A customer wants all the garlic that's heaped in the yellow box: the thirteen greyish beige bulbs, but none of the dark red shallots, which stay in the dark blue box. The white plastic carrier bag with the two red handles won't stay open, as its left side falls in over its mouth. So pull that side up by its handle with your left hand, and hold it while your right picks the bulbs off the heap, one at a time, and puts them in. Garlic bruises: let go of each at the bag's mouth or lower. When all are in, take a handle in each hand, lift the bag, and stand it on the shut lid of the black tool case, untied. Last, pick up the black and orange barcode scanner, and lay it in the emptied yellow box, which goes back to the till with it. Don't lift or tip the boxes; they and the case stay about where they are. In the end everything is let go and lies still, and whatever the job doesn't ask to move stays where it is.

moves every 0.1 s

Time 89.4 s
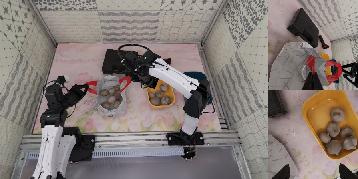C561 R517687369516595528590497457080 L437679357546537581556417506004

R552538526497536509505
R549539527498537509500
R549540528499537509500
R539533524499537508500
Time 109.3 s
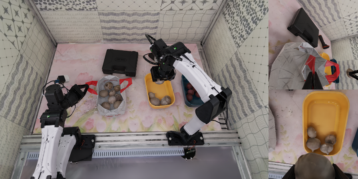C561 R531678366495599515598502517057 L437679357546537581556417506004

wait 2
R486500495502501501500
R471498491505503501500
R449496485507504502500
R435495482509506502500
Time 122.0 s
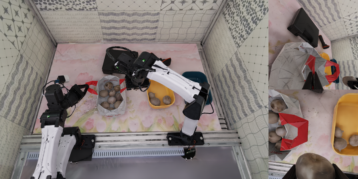C561 R497676355496596528598499518056 L437679357546537581556417506004

R435489484519517507500
R436493487519517509500
R431495494519516510500
R444516517514513504500
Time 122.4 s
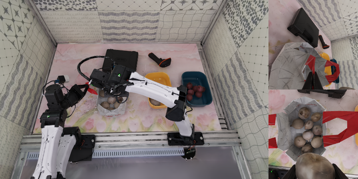C561 R472676348490590542599507510056 L437679357546537581556417506004

R462537536508510497500
R488552552502508489500
R500555563500506486500
R505544555500502488500
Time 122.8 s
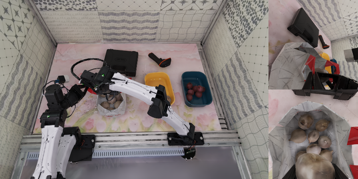C561 R465694362502591542600498500056 L437679357546537581556417506004

R505534541500499491500
R504520525501497494500
R498510515502497498500
R497505510501497498500
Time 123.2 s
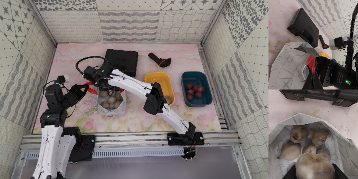C561 R466702370507591541600492500056 L437679357546537581556417506004

R499506508500498496500
R501506505500499496514
R507505502499500495512
R510502500499500495507
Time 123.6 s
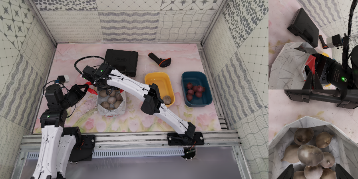C561 R464703372506591541600493502068 L437679357546537581556417506004

R509501500500500496500
R507501501500500496500
R506501501500500497500
R504487492502500500500
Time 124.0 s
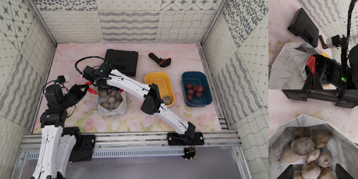C561 R465703372508591541600491502068 L437679357546537581556417506004

R503478482504500503500
R502456465506500507500
R496429453510500515500
R497412446511501520500
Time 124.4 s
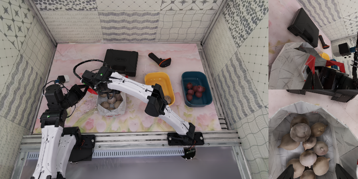C561 R466695361505590542600493504068 L437679357546537581556417506004

R507413445510502520500
R537435463506504510500
R563456480502505501500
R580479498496494490500
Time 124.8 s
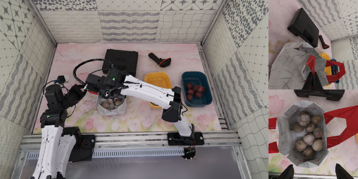C561 R476676348495589546600502505068 L437679357546537581556417506004

R586491511492483484500
R584505515487470484500
R577515513483461486500
R567527508482454492500
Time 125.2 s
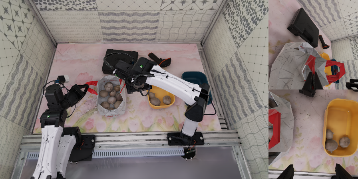C561 R507679356506594533596485525068 L437679357546537581556417506004

R558533508483450497500
R552540508484448500500
R547541510485447503500
R544543512486446504500
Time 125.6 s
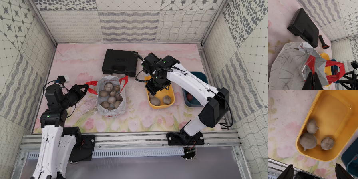C561 R532693360504599513577488562068 L437679357546537581556417506004

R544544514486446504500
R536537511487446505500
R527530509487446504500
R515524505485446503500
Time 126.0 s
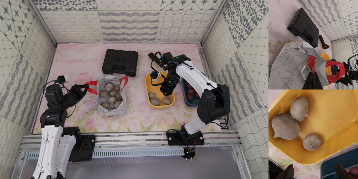C561 R548705364503600498544500590068 L437679357546537581556417506004

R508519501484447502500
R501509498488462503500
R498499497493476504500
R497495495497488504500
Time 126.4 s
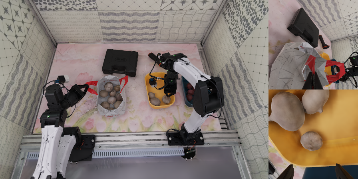C561 R549709365506599489509510599068 L437679357546537581556417506004

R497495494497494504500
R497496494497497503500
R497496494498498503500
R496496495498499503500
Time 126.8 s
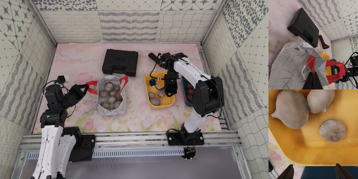C561 R549709364506599488505512599068 L437679357546537581556417506004

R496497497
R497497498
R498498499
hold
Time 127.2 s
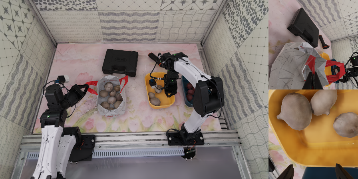C561 R549708364504599486504514599068 L437679357546537581556417506004

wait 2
R493504514503498502500
R486509527505496504500
R479515539507494506508
R476523546507493506508
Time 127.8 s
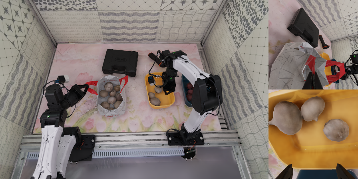C561 R545709370500600490501510600073 L437679357546537581556417506004

R477535539507492507505
R479542532508491507500
R483545521507492507500
R487548512505493505500
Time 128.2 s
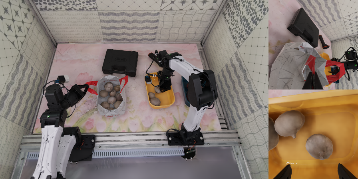C561 R541718378494600496495503600075 L437679357546537581556417506004

R490543507504495503500
R491536506503496502500
R492527506502497502500
R493522505
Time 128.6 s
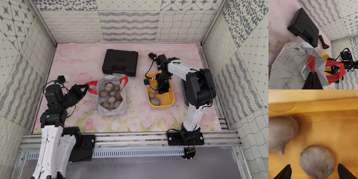C561 R539726379492600499492500600075 L437679357546537581556417506004

R495519501
R497517499
R498516497499499499495
R498516497498499499495
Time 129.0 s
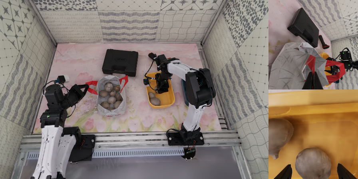C561 R539726380491600501492499600074 L437679357546537581556417506004

R498516496498499499491
R498515496498499499491
R499512496498499499491
R499507498499499500491
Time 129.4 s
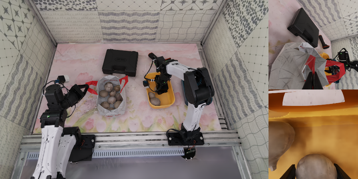C561 R538730379492600499491501600060 L437679357546537581556417506004

R500502501500500500491
R500501500500500500491
R500501500500500500491
R500501500500500500495
